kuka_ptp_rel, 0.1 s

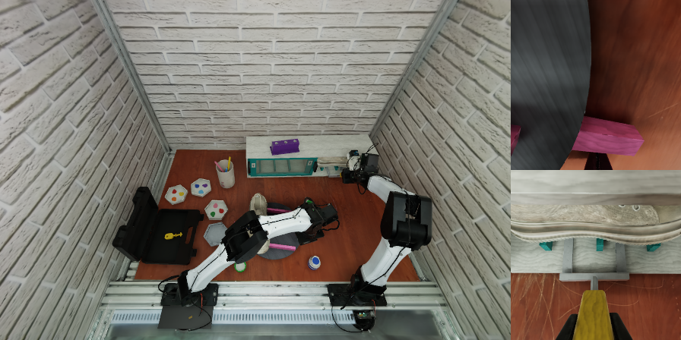R joints -11 106 71 -11 -10 -10, 490 -371 95, 69 3 -72, 4 -100 0, 22. L joints -66 137 114 -56 0 -80, 204 -158 16, 7 -17 -98, 24 -95 18, 0. Camera -117 65 879, 63 0 -78, 0 -100 0

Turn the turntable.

R: PTP_REL {A1 -0.46, A2 -1.95, A3 -2.31, A4 0.31, A5 -0.32, A6 -0.33}
R: GRIP(0.0)
L: PTP_REL {A1 1.12, A2 2.08, A3 3.91, A4 -1.56, A5 -0.04, A6 -0.08}
